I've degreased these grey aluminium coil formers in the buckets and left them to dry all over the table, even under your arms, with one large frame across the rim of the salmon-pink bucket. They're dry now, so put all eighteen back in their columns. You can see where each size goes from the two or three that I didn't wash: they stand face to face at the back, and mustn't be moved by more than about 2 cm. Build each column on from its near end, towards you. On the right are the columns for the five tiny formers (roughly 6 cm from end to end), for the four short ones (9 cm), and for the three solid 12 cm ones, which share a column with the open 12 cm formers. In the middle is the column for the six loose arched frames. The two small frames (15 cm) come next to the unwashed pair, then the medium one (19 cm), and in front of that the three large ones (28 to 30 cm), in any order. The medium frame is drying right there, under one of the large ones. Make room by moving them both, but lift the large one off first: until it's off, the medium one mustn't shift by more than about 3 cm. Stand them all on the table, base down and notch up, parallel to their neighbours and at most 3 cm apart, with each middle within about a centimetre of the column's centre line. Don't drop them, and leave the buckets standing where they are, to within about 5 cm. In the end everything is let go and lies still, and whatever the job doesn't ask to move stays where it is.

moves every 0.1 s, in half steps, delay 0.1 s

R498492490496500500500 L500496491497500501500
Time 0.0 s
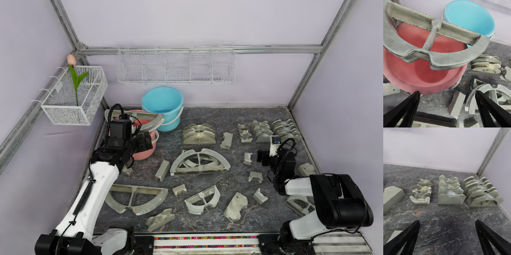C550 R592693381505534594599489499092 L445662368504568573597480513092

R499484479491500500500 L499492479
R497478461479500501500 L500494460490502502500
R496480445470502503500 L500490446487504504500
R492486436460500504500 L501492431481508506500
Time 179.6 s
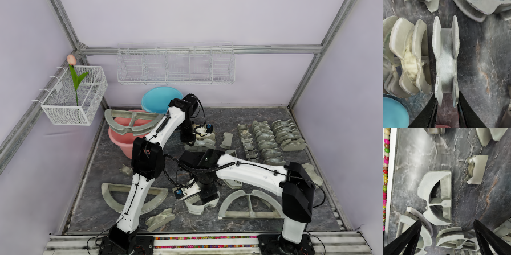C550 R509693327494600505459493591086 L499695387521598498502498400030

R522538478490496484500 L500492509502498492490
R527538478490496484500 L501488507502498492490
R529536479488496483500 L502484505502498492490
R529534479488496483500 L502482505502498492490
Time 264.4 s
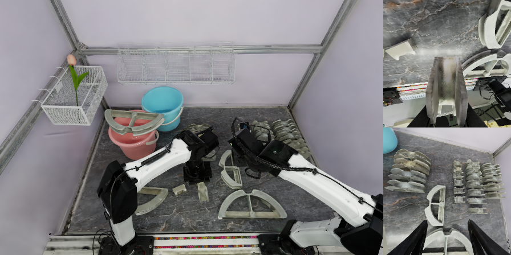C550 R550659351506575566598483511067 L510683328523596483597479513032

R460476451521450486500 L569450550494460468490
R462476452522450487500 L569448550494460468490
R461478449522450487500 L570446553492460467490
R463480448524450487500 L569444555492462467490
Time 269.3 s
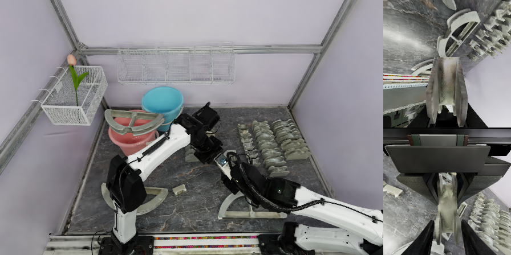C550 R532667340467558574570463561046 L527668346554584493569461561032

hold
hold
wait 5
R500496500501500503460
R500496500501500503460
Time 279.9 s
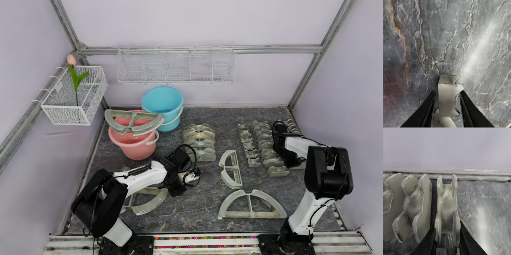C550 R625704366568573505506502400032 L486712335518598507541499409042

R500502500500500500508 L502496501501500498476
R498504499 L502492501501500498476
R487498498 L503484504501500498476
R479490498 L504474504
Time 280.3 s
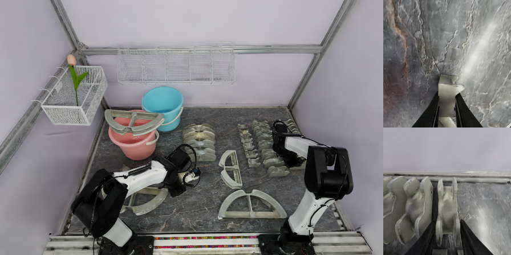C550 R626703366570572506505503400041 L486711335518598508541500409025

R462474492495498506500 L503460504
R453458487494498508500 L504446504
R442454478488492514500 L507436504503498495490
R437454466483488521500 L508430502501498494490
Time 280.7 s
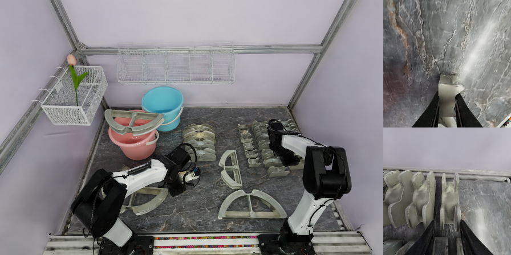C550 R620700367569572506509500400041 L485709335517598506541499409025

R438472471481480529500 L517432497496494489490
R439490479479472537500 L526438497492492485490
R443502485480462539510 L543444499487490476490
R440504490483456543510 L555448503486488470490
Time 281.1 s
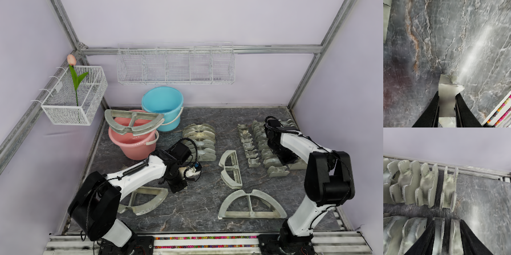C550 R613694365562578509519496402043 L487702335520598505544496410025

R436502488486450542514 L564452510484486465490
R436506486486448542508 L567460513482486464490
R435510483487446540512 L567464513481486466490
R436508486487444538508 L568464516481486466490
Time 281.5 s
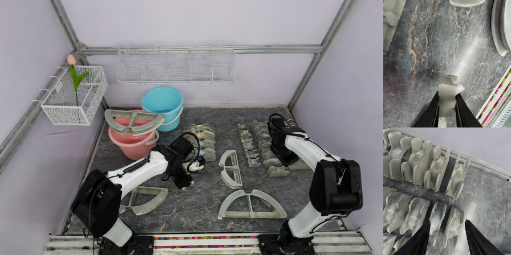C550 R607692364547587517540496408060 L495697336531595500548484414025

R436506486491442536513 L568462521482486464490
R436502486494442535509 L568460521482488464490
R436500486496440534513 L565460521482488464490
R436498488499440533509 L564458523481488466490
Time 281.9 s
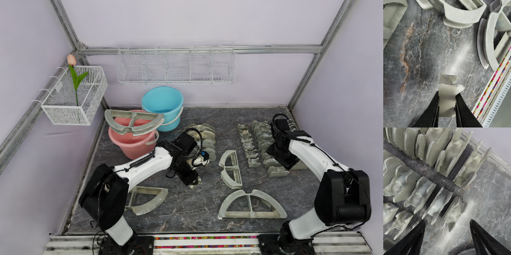C550 R600692362532592523562498422076 L503695337542590494551470419025

R438496489503440530511 L562458524481488466490
R438496489505440530507 L562458524479490465490
R437492491508438529505 L560458523479490465490
R437490491511438528500 L557456524479490465490
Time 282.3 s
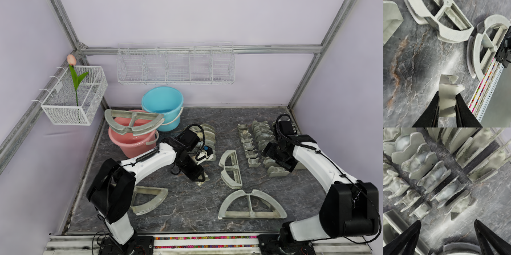C550 R594690360518594529579504438088 L510693339551585488552458425025

R439486492513438527500 L557454524478492464490
R439484492516440526500 L557452524478492464490
R440482495517440524500 L556452526478494464490
R440480495520438523500 L553452524478494464490
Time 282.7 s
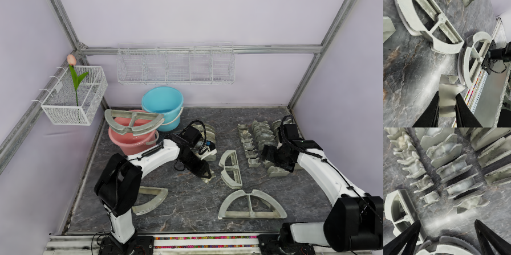C550 R588688359502593536591513462089 L517691342561577482551445434025

R441478493522438522500 L550452525478494464490
R440476490523438521500 L550452525477494466490
R439474492526440520500 L549450527475496465490
R439472492529440519500 L549450527475496465490
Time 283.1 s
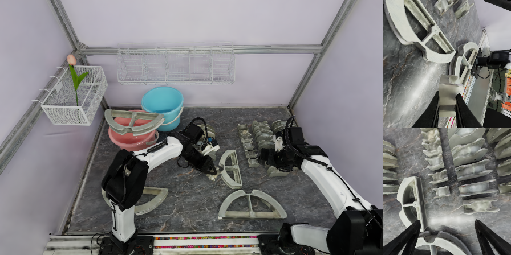C550 R582685357486589543598520491089 L524689344570567476547431445025

R440472490531440518500 L547450528475496465490
R443470489532440516500 L545448527475498465490
R442466491534440517500 L545448527475498465490
R442466491535440515500 L542446528475500465490
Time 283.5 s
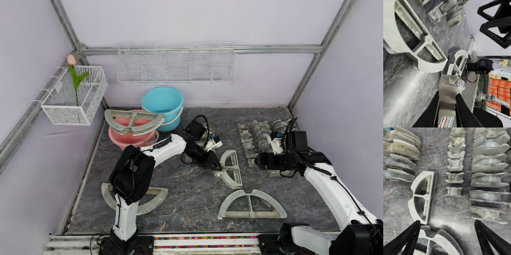C550 R577682355472583548596522518089 L530687347577556471541420456025

R441466488537442516500 L540448527475500465490
R443464485538442514500 L538448528475502465490
R443462485540442513500 L538448528475504465490
R443460485542442514500 L538446528472506466490
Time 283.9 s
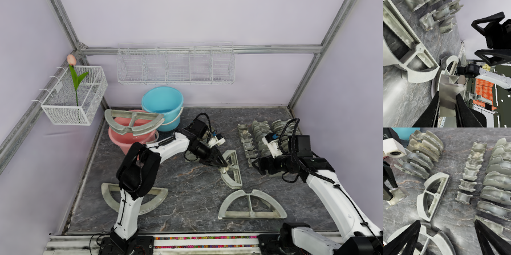C550 R571678353460576551589518543089 L536685350583544466534411468025

R444462483543444513500 L540448527474506467490
R445462481543444513500 L539450524473508469490
R446462482543448513500 L541456521477508470490
R447466485539454511500 L543460517482508473490
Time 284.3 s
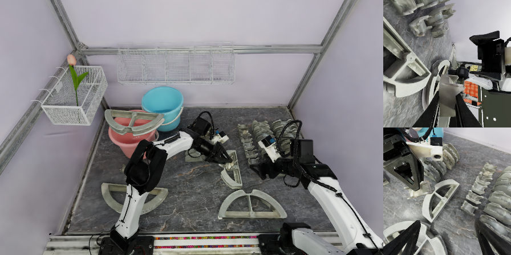C550 R567675351449568553578510561089 L541684353586533461527406480025

R453470486535460511500 L538464513487508476490
R461474489525468513500 L530462506493510479490
R463484493516476513500 L525464504498510481490
R462494495509480513500 L519466503501508485490
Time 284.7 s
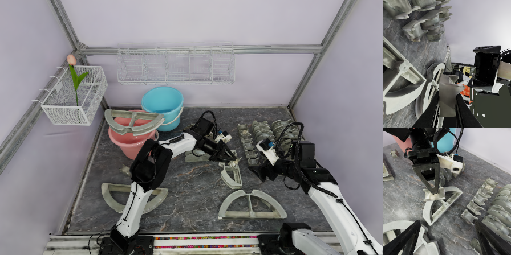C550 R563673351442560555569499573089 L546684356588524459521403489025

R465502494504484513500 L515472501503508486490
R467504495503486513500 L516476499504508488490
R470506498500490513500 L518480500504508488490
R471506499498490513500 L516480499504506488490
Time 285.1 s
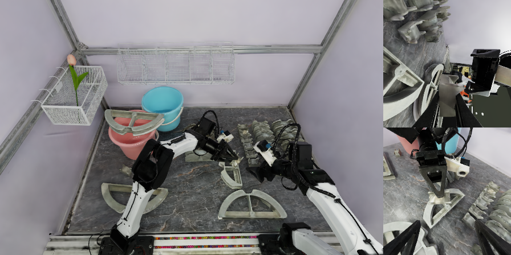C550 R561674351440558554566497575089 L548683356588523458521403490025

R476502499498492513500 L511480501504506488490
R481498497499494511500 L508478502504506488490
R484496496499494511500 L505480503504506488490
R485498495499494511500 L505480503504506488490
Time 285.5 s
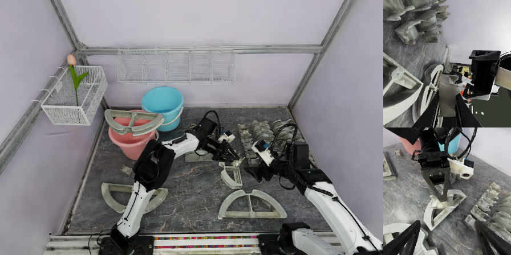C550 R560675351439558554565498576089 L549683356588523458520403490025

R483496494499492511500 L505478503504506488490
R483496494499492511500 L504476502504504488490
R483496494499492511500 L503480499504504491490
R486496493499492511500 L501488498
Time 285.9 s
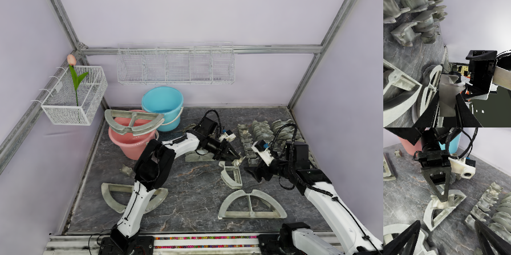C550 R559675351439558554565498576089 L550682356588520457517402489025

R489498495498494508500 L499492497
R493496496500496504500 L498494499
L500496500
hold
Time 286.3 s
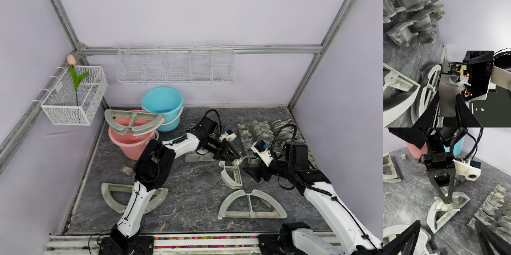C550 R557674351435556552563501578089 L550681356588519456515402489025

hold
hold
hold
hold
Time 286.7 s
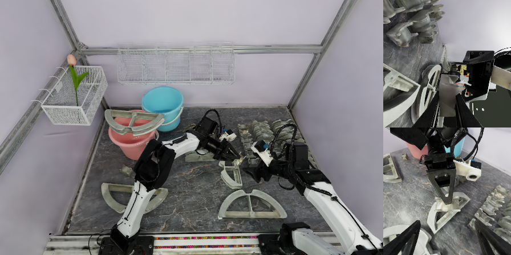C550 R557674350435555552563501578089 L550681356588519456515402488025

R495506511503502499500
R487512522505504498500
R478518531505504498500
R478520536504506497500
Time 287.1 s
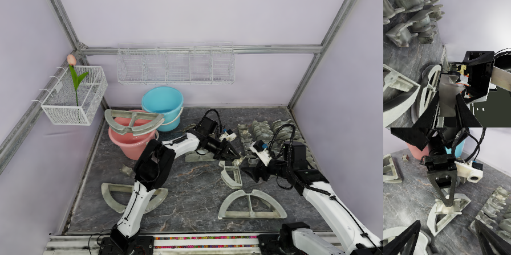C550 R555675351434555551562501579089 L550681356588519456515402488025

R484516537505508498500
R490510533505510498500
R496506525505510498500
R497506519504506497500
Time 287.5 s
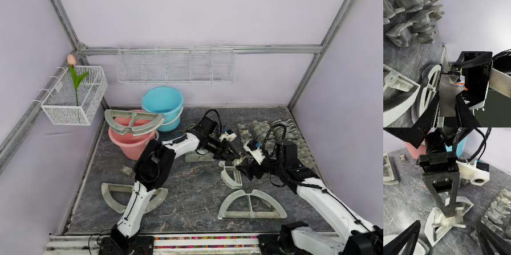C550 R552678355434554552562501578089 L550681356588519456515402488025

R496510512
R495516506499502497500
R494518504497500496500
R496518504496500496500
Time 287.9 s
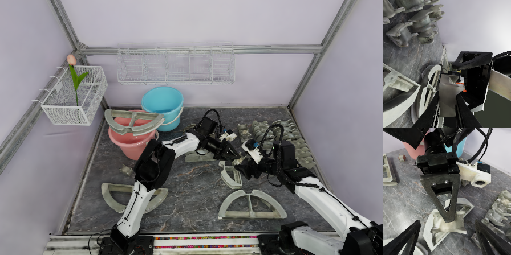C550 R550679356434554552562501578089 L550681356588519456515402488025

R498514504497500496479
R500508504499502497479
R502502505502502496488
R502502505
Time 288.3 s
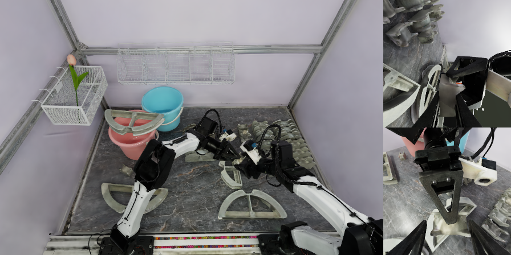C550 R550681356434556550562502579069 L550681356588519456515402488025

R502502505
R502502505
R502502505
R503502504
hold
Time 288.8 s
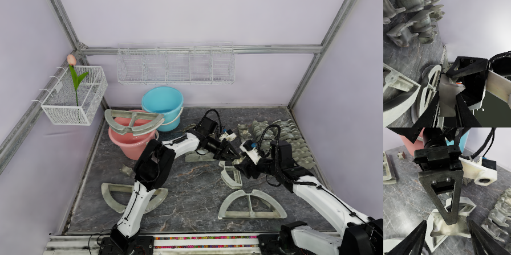C550 R549681356435556551562502578069 L550681356588519456515402488025

hold
hold
hold
R500500500500500500460
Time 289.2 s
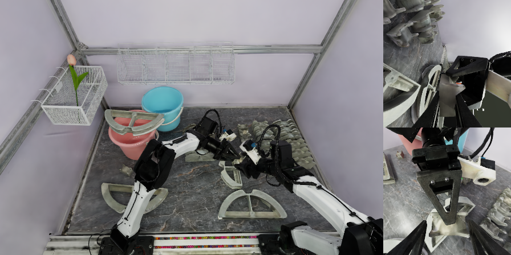C550 R550681356435556551563501578069 L550681356588519456515402488025

R500500500500500500460
R496496498501498503460
R496494498501498503460
R496492500503498504460 L499498502500500500530
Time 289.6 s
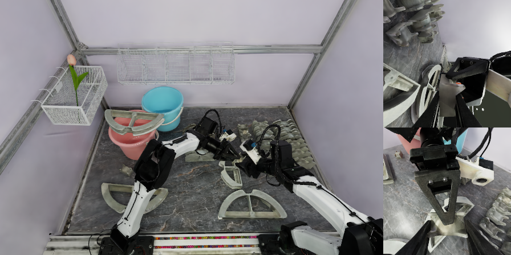C550 R550681356436556552563500578055 L550681356588519456515402488025

R495490502 L499498502500500500530
R495490502 L499498502500500500525
R496490500
R497490501 L493506501
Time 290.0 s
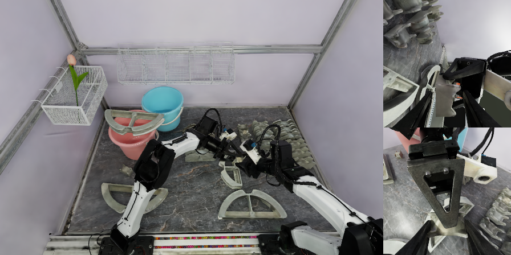C550 R550681356436556552563500577055 L550680356588519456514402487053

R498490499 L487506504
R510496494 L478502509
R524502487501500503490 L471500513
R542512483494510499490 L461498516
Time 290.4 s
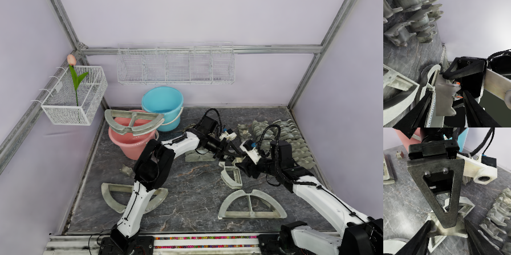C550 R550681356435556552563501578055 L550680356587519456515402487053

R554520482491520496490 L453500517496500503500
R553526484486528493490 L449504513496500504500
R555536489480538490490 L446504509495500506500
R555536496479546489490 L442506504498494517500
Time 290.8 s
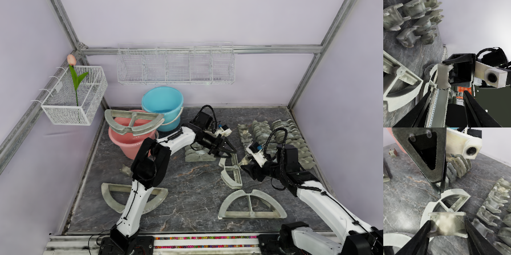C550 R557684354441559555569503572055 L544678360588521458516403484053

R555534501480552490490 L435504505504488529500
R557530502482554491490 L430494505511480537500
R556526504487556491490 L427482504518474540500
R556522504488558492490 L422480499517470542500
